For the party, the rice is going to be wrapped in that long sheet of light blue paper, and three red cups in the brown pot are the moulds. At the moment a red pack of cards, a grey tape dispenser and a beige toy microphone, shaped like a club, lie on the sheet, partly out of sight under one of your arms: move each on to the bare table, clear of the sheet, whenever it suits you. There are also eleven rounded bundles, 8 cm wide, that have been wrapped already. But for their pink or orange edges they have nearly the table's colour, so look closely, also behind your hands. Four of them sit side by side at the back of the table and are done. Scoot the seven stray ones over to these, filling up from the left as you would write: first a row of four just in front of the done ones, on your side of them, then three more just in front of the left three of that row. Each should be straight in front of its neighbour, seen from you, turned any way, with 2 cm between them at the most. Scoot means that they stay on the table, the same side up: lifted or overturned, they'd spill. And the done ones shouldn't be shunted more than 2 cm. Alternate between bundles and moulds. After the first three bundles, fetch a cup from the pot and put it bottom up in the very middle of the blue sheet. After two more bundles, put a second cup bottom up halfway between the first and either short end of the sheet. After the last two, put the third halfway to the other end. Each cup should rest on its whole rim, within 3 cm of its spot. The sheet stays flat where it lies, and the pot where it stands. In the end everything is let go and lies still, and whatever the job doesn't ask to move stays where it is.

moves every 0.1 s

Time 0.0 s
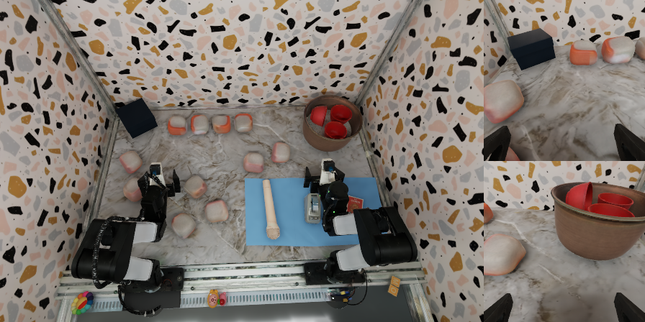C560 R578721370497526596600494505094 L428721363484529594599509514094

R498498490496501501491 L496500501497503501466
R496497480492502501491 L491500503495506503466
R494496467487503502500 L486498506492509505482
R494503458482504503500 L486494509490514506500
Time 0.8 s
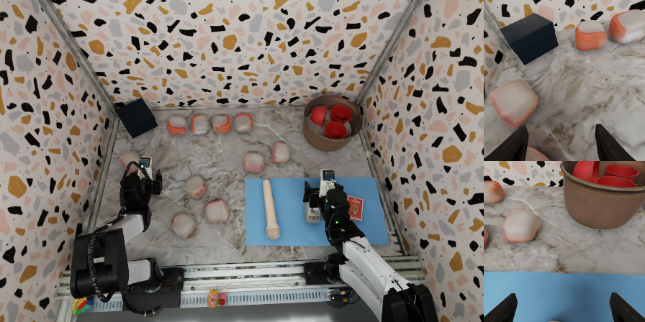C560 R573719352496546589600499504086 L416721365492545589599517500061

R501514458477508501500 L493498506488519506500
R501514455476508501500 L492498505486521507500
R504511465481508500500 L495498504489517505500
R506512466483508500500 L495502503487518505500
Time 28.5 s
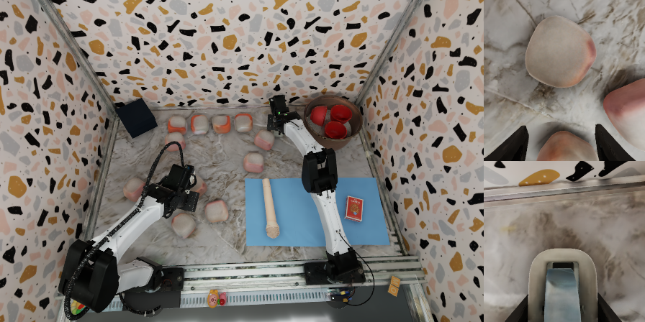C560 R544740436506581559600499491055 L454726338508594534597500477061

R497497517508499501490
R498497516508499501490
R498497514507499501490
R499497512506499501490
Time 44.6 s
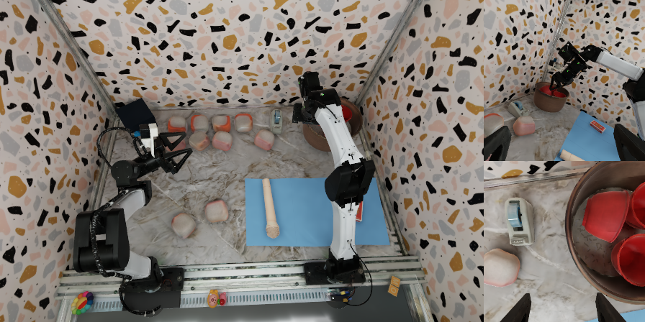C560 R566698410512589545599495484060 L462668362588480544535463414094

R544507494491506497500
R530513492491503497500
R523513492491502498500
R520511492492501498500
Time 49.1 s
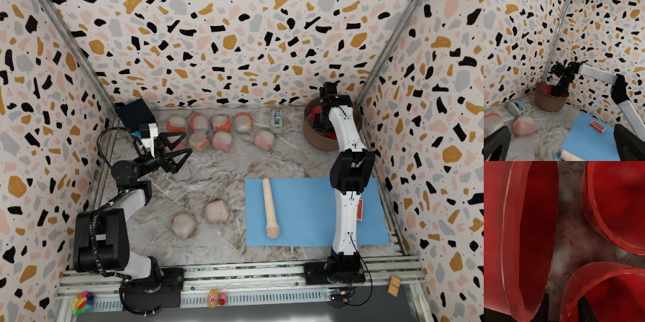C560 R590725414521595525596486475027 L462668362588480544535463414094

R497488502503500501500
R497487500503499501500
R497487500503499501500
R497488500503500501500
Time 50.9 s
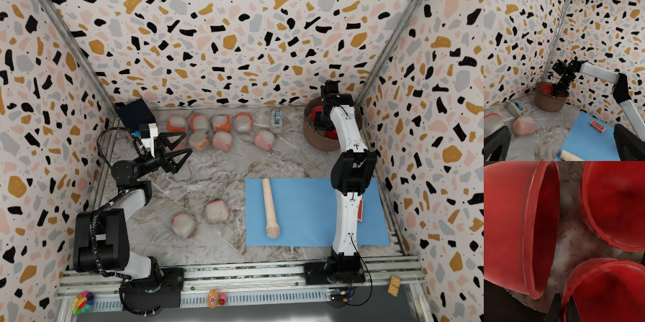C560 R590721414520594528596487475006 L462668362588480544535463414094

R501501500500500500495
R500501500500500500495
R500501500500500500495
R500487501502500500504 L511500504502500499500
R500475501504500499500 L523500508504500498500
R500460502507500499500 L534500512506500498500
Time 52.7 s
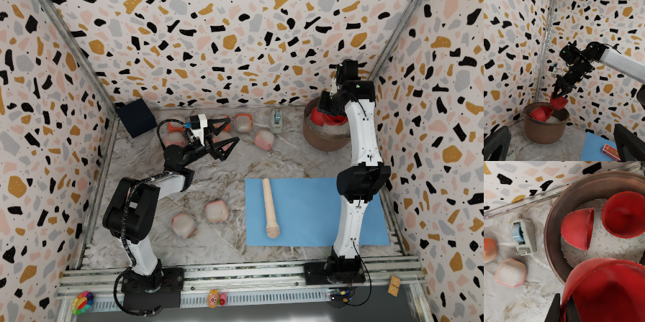C560 R577687411492587549596520480006 L497667375587467537531477408094

R461483487501490526500 L508501506505497499500
R462485489499490526500 L506501504505498499500
R463484493499490526500 L503501503504499500500
R463484491497490526500 L502502503504499500500
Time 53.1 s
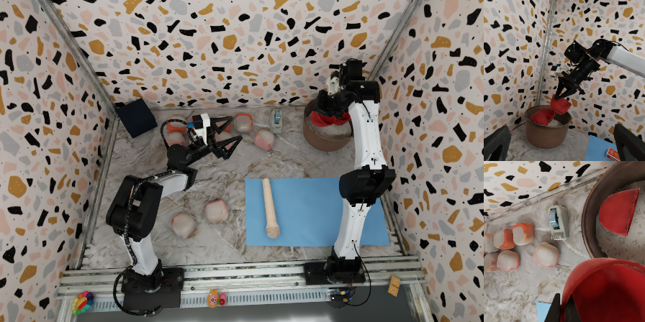C560 R567682407467583546590542488006 L499667376586465538532479408094

R463487490496490527500 L501503502503499500500
R462493490494489527500 L501503502
R462498490491489527500 L501503502
R462498490491489527500 L502503502
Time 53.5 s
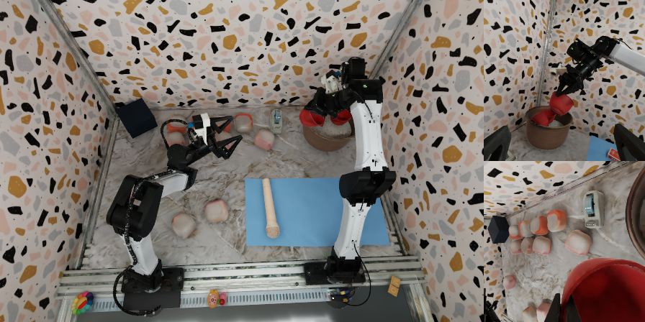C560 R557676403445573540578562494006 L499667376586465538532480408094

R462497490491489527500 L501503501
R462498490490488527500
R461497490489488527500
R461495490489488528500
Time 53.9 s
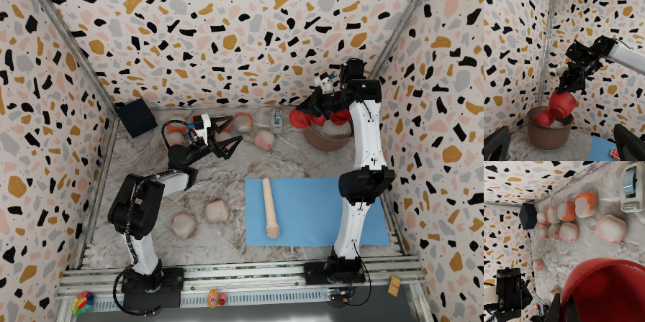C560 R549672399427561530563578495006 L499668376585464538533481407094

R459496490488488528500
R458495489487488527500
R459494489485489526500
R460491490484489526500
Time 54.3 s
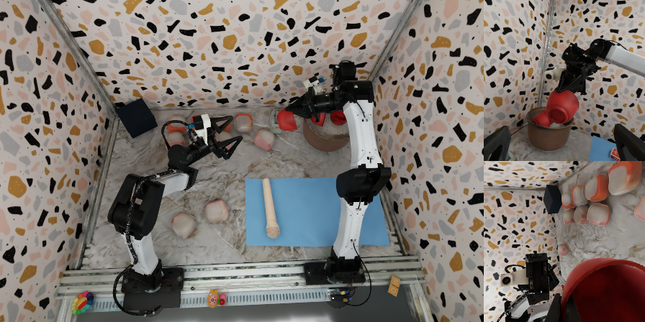C560 R538668395413546517545589490006 L499667376585464537533482407094

R462494491482490525500
R463496493480491524500
R465495493480492522500
R468494493481493520500
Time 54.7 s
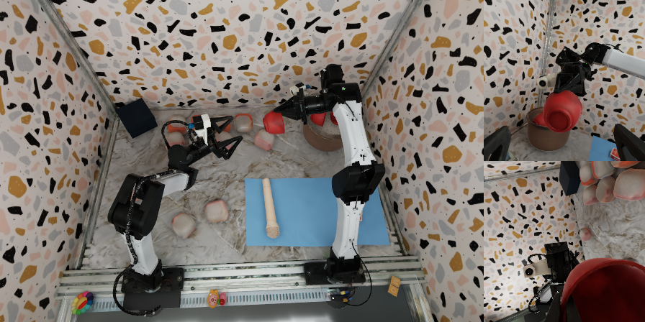C560 R528668392405531505529592474006 L499667376585464537533482407094

R473490493485494518500
R482484494492496514500
R486476493497497513500
R488473493499497512500
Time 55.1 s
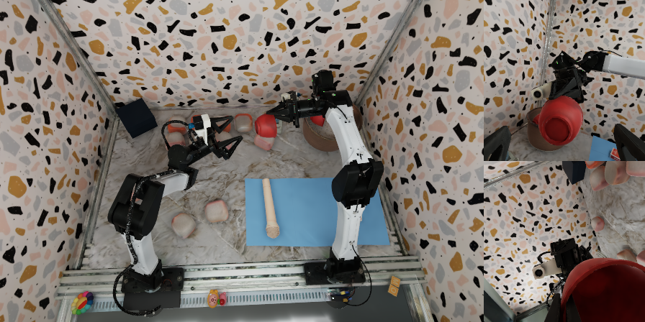C560 R523669391403523501520590461006 L499667376585464537533482407094

R487477492498496511500
R486481494498495510500
R486486495497495509500
R487488495497496509500
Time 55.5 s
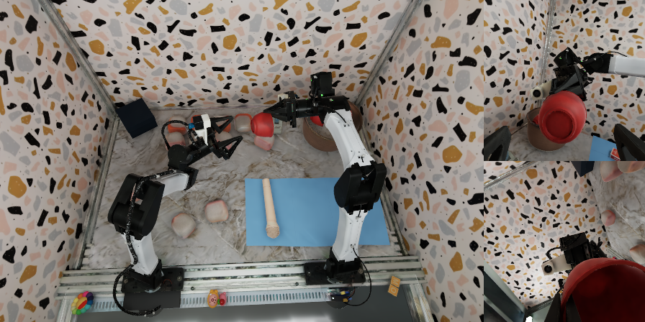C560 R520667389401516500515589457006 L499668376585464537533482407094

R488486494498496508500
R491484494500496507500
R493482496503496506500
R496487495503496504500
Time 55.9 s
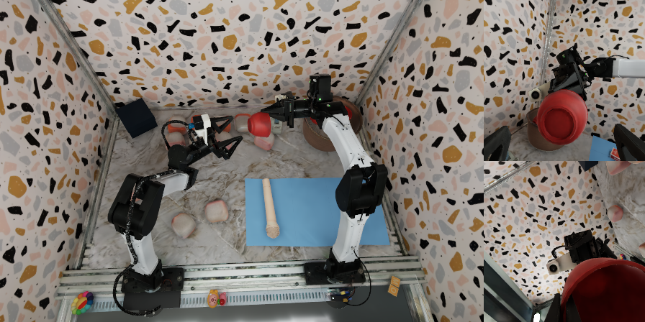C560 R518665389401512499511588454006 L499668376585464537533481407094

R497490495503496503500
R497493495502496503500
R497493495502496503500
R497494496502497502500
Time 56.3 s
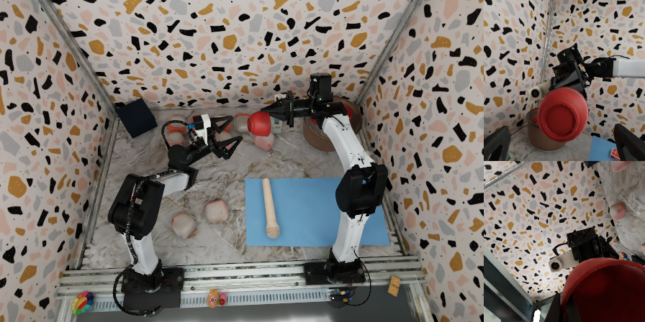C560 R518664389401510498510589455006 L499668376585464537533481407094

R497496497
R498497498
R500498500
hold
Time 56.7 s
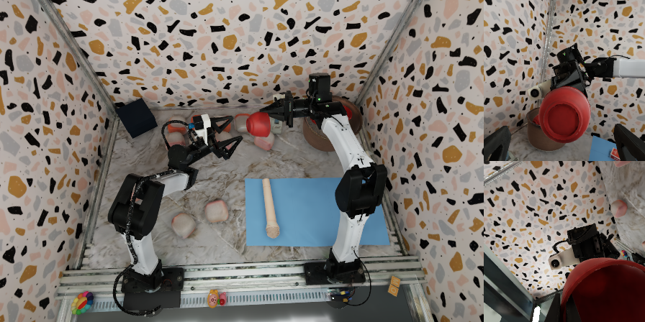C560 R517663388401509496510589455006 L499668376585464537533481407094

hold
hold
hold
hold
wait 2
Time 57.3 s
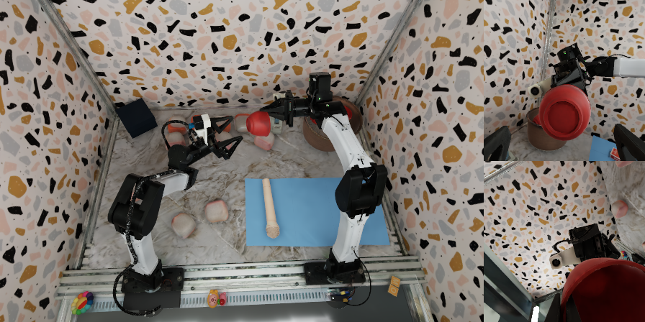C560 R517662388401509496510589456006 L499668376586464538533481407094

hold
L510502503500502499500
L519504505500503498500
L526505507500504498500
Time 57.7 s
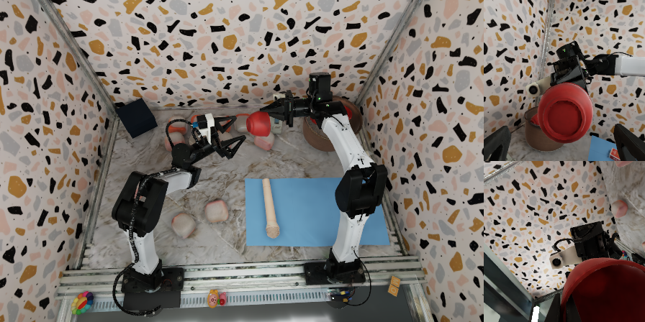C560 R517663388401509496510589456006 L503670378586464536530480407094

L525503506501504497500
L516498504502502497500
L512496504502500498500
L510494502502499498500
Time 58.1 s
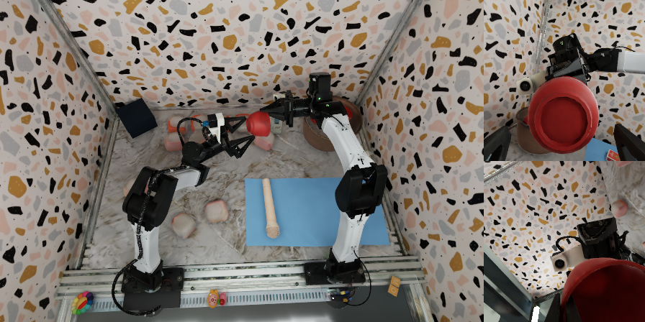C560 R517663388401509496510589456006 L509671380587464533527479406094

L511494502503499498500
L509497503
L508500504
L506500504
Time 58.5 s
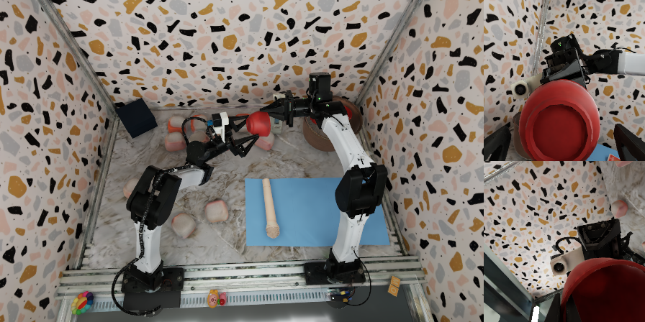C560 R517663388401509496510589456006 L513671380587462533526479406094

L507499503
L507499502
L507499503
L504499502
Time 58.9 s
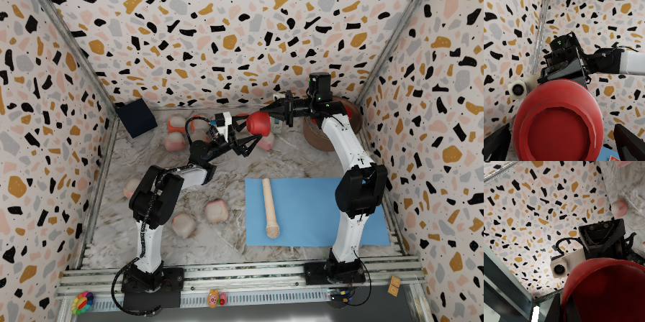C560 R517663388401509496510589456006 L515671381586462533526479406094

L502498502
L500498501
L500498501
L500498501
L500498501
L500498500
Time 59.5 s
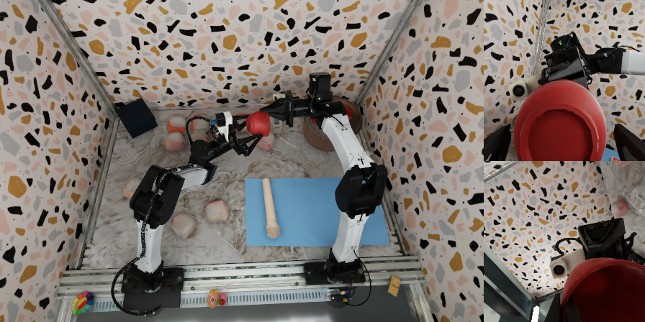C560 R517663388401509496510589456006 L515671381586462533527480406094

hold
hold
hold
L500499500500500500495
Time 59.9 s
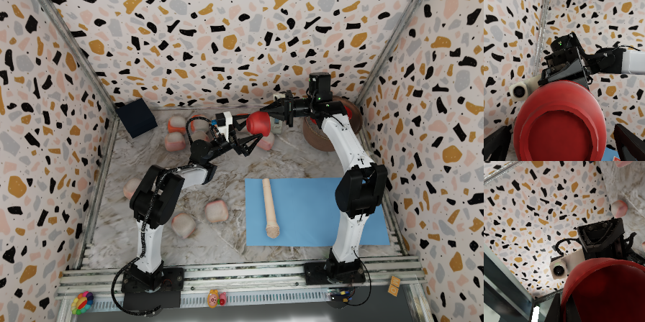C560 R517663388401509496510589456006 L515671381586462533528480406093

L500499500500500500495
L500499500500500500493
L500499500500500500493
L500499500500500500493
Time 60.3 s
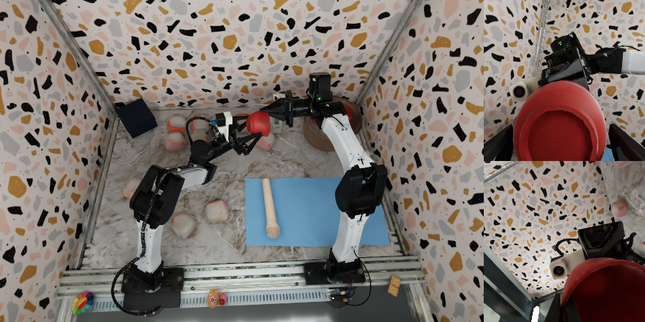C560 R517663388401509496510589456006 L515671381586462533528480406084

L500499500500500500493
L500499500500501500493
L500499499500501500493
L500499499500501500495
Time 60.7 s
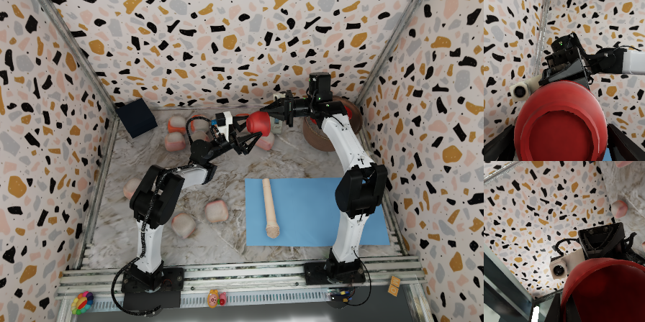C560 R517663388401509496510589456006 L515671381586462534528480406081

L500500499500501500495
L500500499500501500506
hold
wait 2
R500501500500500500540
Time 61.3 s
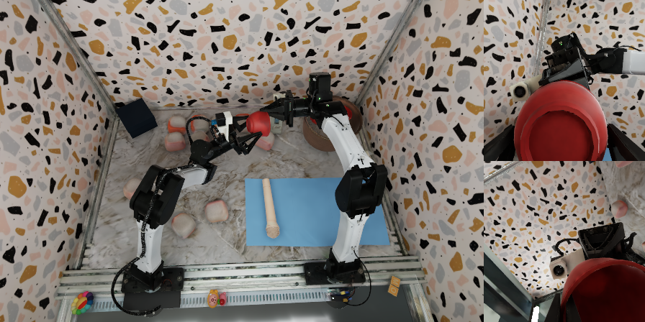C560 R517663388401509496510589456014 L515671381586462533528480406081

R500501500500500500540
R501501500500500500537
R501501500500500500515
R511503503501500500508 L491500498499499501500
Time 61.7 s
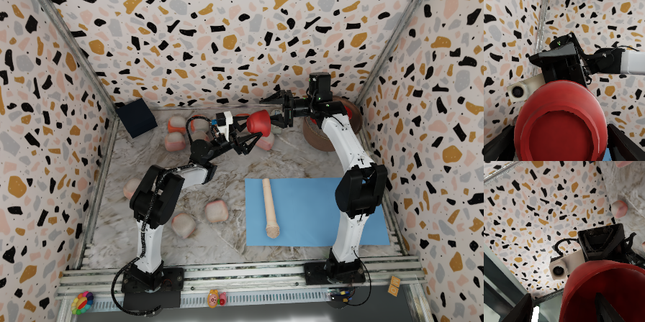C560 R517662388401510496510589456059 L515671381587462533527480406081

R520505505 L482499494
R530508507505499500500 L486506486498500507500
R535515506506498500500 L490506479499500511500
R528521499509496501500 L505503474500500515500
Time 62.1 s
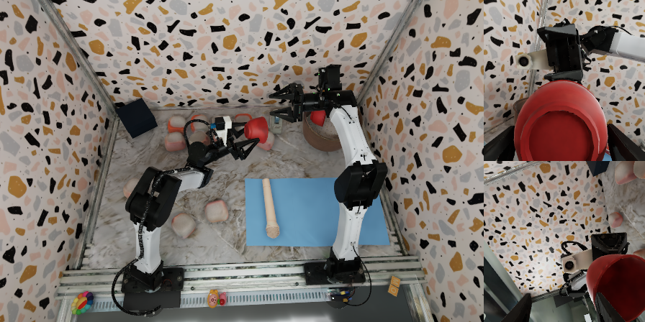C560 R526661393401511499511594468059 L513676378589471534528477407081

R519523491510495501500 L518506471501500518500
R509517486507495502500 L519510477500499516500
R507511487510495502500 L525521477498499519500
R507507489513496502500 L524528481497498521500
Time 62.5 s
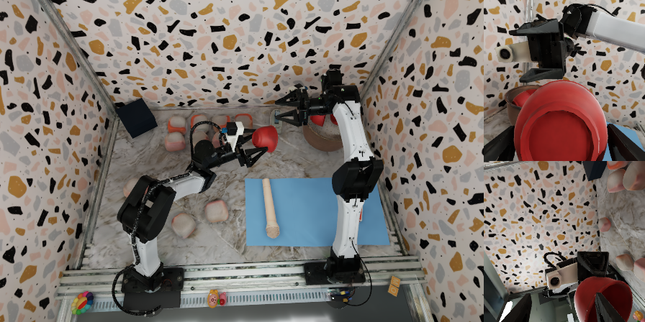C560 R530666391401513498513597482059 L521679371594485532529480406081

R506507492512496503500 L518524485497497518500
R509510494512497502500 L519522482498497519500
R511511496513498502500 L521519482499497520500
R510510497511498502500 L518513484500497517500
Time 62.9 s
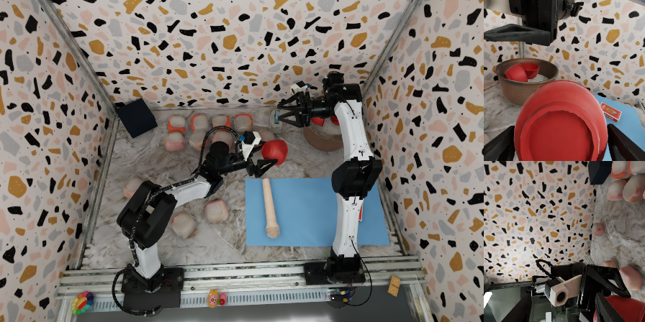C560 R532667390401514497514599500059 L530690365595506532533480408081

R510511496512499501500 L520509483501498517500
R511512497513499500500 L520509483501497518500
R509512497510499500500 L516505486502497516500
R511507495514500498500 L518507483502498517500
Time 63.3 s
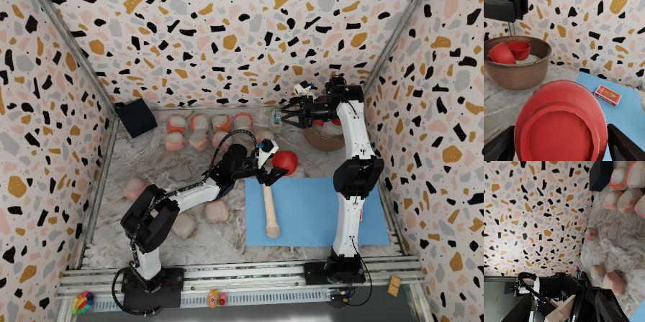C560 R535670390401514498514598515059 L538696360592524531535482408081

R513508493515500497500 L519511484501498518500
R512506493513500497500 L516509487501498516500
R514500492517500495500 L519515485500498517500
R515499490518500493500 L520526484498498520500
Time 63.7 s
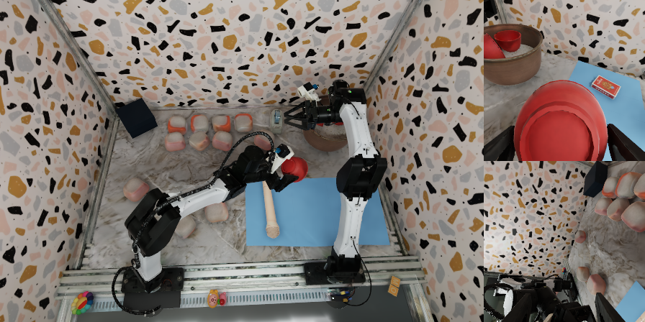C560 R539674390402518501517594528059 L546697354588536530537487408081

R513499489515500494500 L517529487497498520500
R515501490515500492500 L518532484497498521500
R517505490515500490500 L517532484497498522500
R515506491512500491500 L514527487498498519500
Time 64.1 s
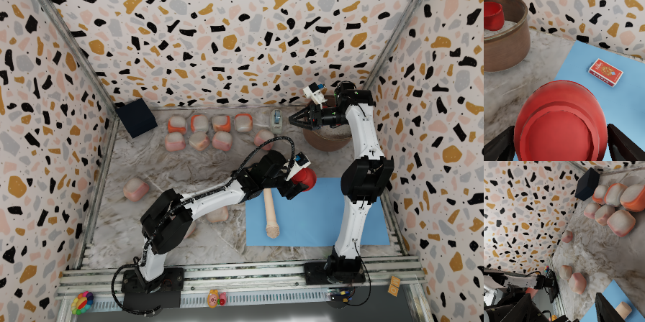C560 R543676389403525504525587543059 L555704349580553528539490408081

R518507490512499489500 L516528484498498521500
R519508489513499488500 L516531483497498522500
R517507488510499489500 L513526486498498520500
R519508487510499488500 L513530482497499521500
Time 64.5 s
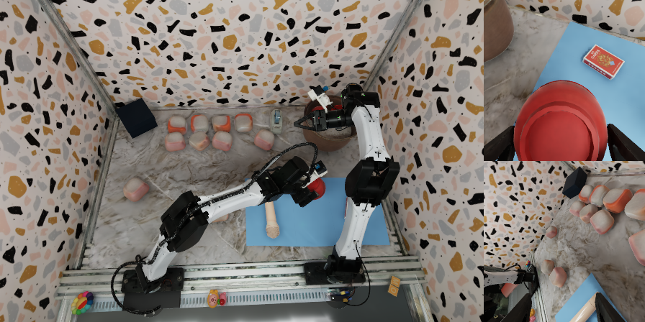C560 R549680388407535508533577555059 L564710344571566526539494408081

R521508487512498487500 L512533481496498523500
R518508488509498488500 L510528485497498521500
R520510488510497488500 L507535483496498521500
R520511487510496487500 L502539484496498521500
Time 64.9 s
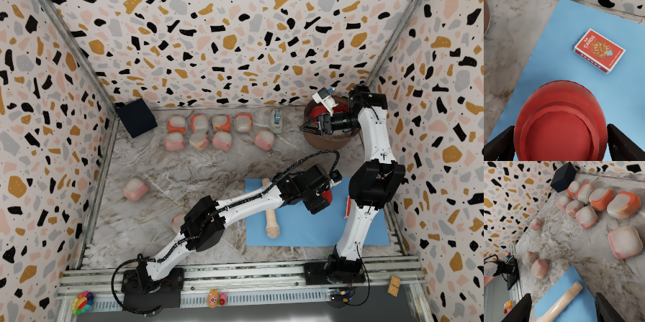C560 R555683387411545511541565565059 L573717340560577524539498408081

R518510487508497489500 L500536488496497518500
R516507487507497491500 L493537491497498515500
R513505488506497493500 L488534493498498511500
R510504489505497494500 L488528497499498508500
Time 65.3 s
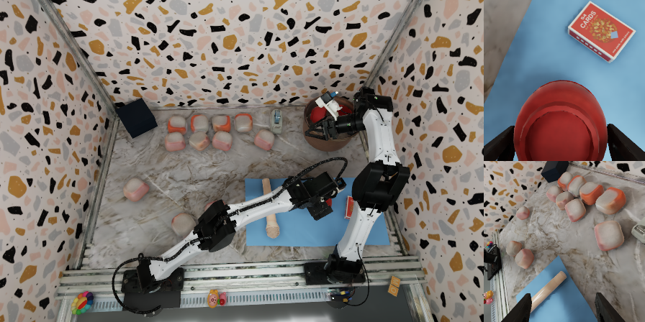C560 R560686386416552513544554572059 L574726337551584521540499408081

R508503489503498495500 L492524499499498506500
R507502489502498496500 L496519499500499503500
R505500489501499497500 L497519499
R505500490 L497519499
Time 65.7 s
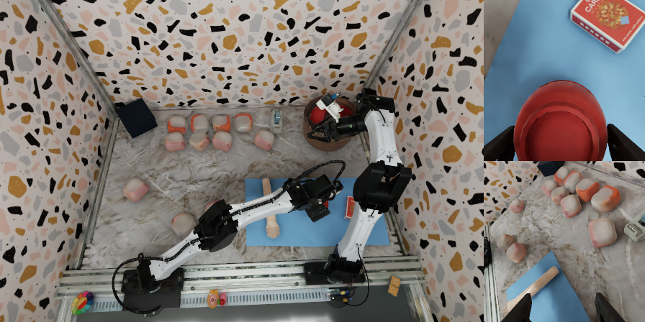C560 R562688386418555514545548575059 L573731337548585521541499409081

R504499489499499499500 L498517499
R505499490499499499500 L499514500
R504499489499500499500 L499514500501499502500
R502499489 L498513499
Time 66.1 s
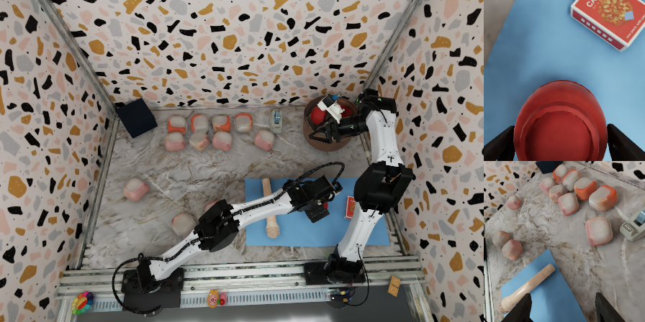C560 R564688386419556515545545577059 L573733337549585521541499409081

R501498489 L497512499
R500497490 L498510498
R500497491497500501500 L498506499
R500497490497500501500 L498506499
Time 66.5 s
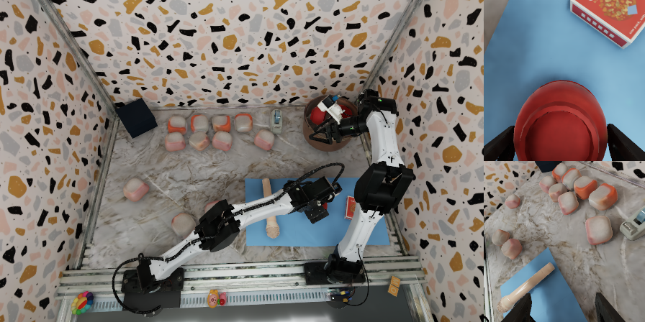C560 R564688385419557515545544577059 L573734337548585521541499409081

R500496491497500501500 L498506499
R499497493497500501500 L498506499
R499499495 L498505499
R499500498 L498505499
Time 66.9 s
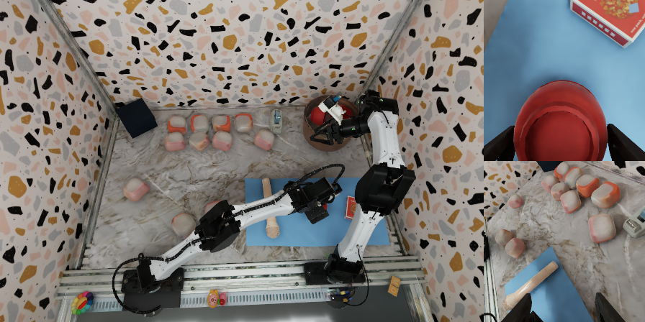C560 R564687383419557514545546576059 L573735336547585521541500409081

L498504500
L498503500
L499502500
hold
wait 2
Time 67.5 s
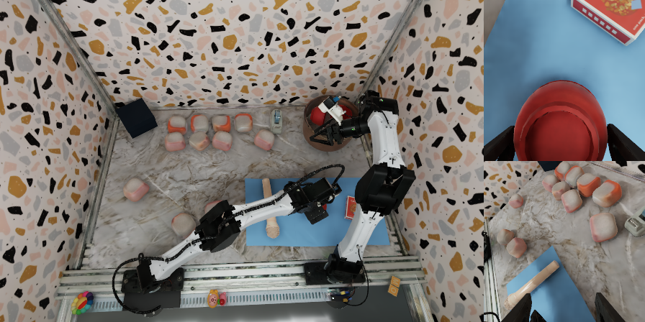C560 R564687383419557513545547576059 L573735336547586521541500409081

L499501500500500500514
L499501500500500500514
L500500500500500500509
L501496500
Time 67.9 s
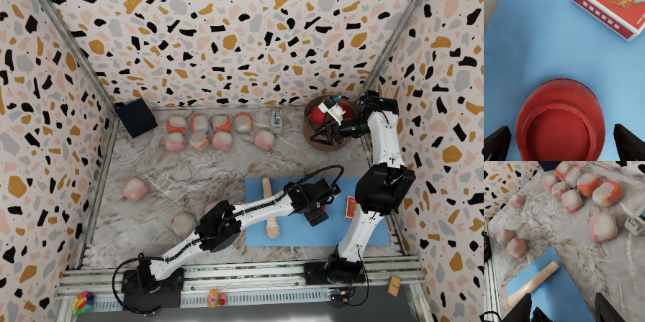C560 R564687383419557513545547576059 L572737336546586521541500409094

L501496501
L501496501
L501496501
L501496500
L501496500
L501496500
R496508505501499496500 L498484499
R493515510502497493500 L494471498
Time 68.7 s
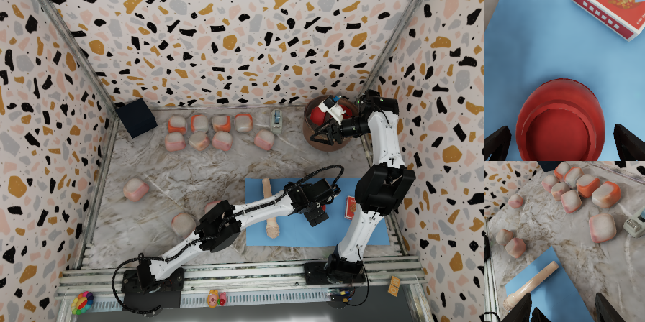C560 R564687384419557514545545577059 L572737336546586521541500409094

R490524517503496488500 L486460497
R486532521502494484500 L478447496
R488535522501495484500 L476441496
R490537522501496483500 L467449498500499498500
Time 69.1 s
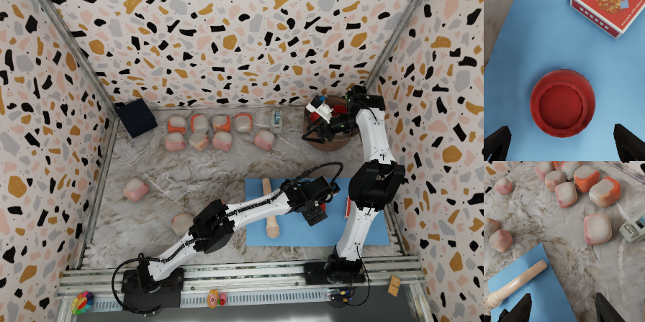C560 R559694388425566511544536582059 L568727334546586521541500409094

R493537522502497483500 L459466500500498499500
R493536523503496482500 L450482503499497502500
R492537523503496482500 L452487507500497500500
R492538523503496482500 L456485509501497498500
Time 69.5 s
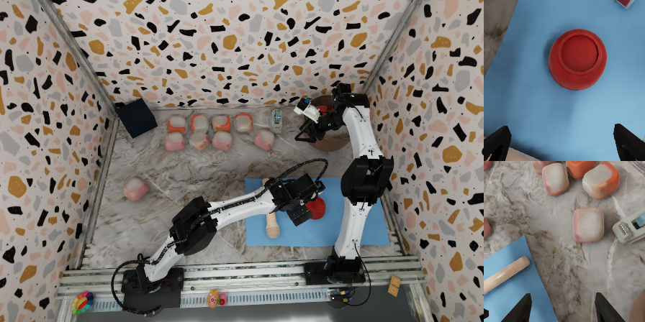C560 R555702394435575510543526586059 L552725333541589521545500411094

R493538522502496482500 L457482507501498496500
R497530518502498486500 L471480506502500495500
R497529517502498486500 L471481505502500495500
R497528515502498486500 L469484505501500496500
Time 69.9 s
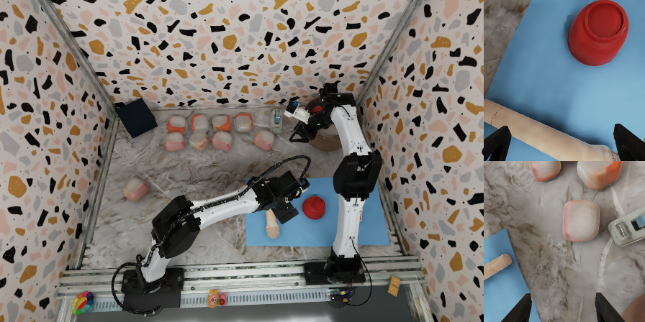C560 R552710398444583509542519589059 L540723334541589523548501412094

R495530518503497485500 L459488503
R495527514502497488500 L467487503
R497527513502498489500 L467487503501500497500
R499525513502498489500 L466488502501500497500
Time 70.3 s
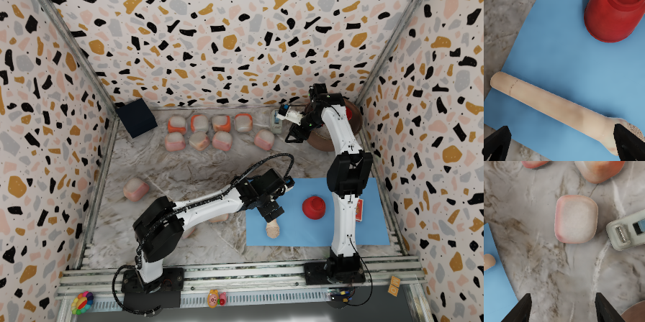C560 R549716402452587508540514591059 L528722335540589523550501413094

R499525514503498489500 L458491501
R498521512503498491500 L467490502
R498521509502498492500 L468490502500501498500
R498520510502498492500 L466492501500501498500
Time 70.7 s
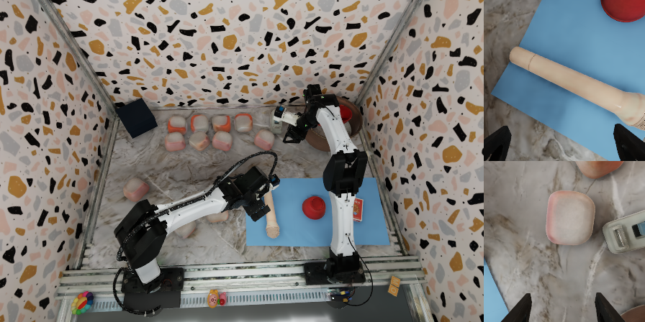C560 R548720404457590509539509592059 L517721336539589524552501414094

R498521511502499492500 L457495499499500499500
R499519509501499493500 L465494499
R499516507501499494500 L466493499500501499500
R500514507501499494500 L464495498499502499500
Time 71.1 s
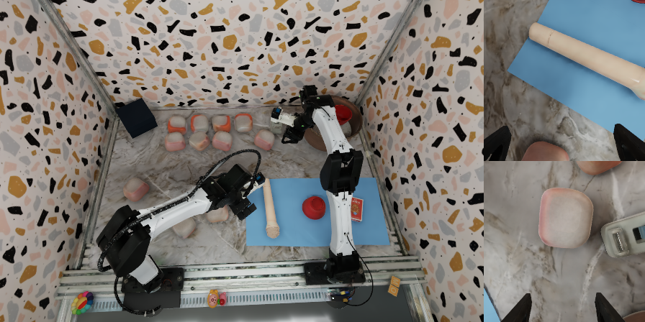C560 R547723406460591510538506592059 L505721337538589526554501416094

R500514506501499494500 L455498497498501500500
R499513505501499495500 L464497497
R499513503500499495500 L464498495498502500500
R500513503500500495500 L462500493497502501500
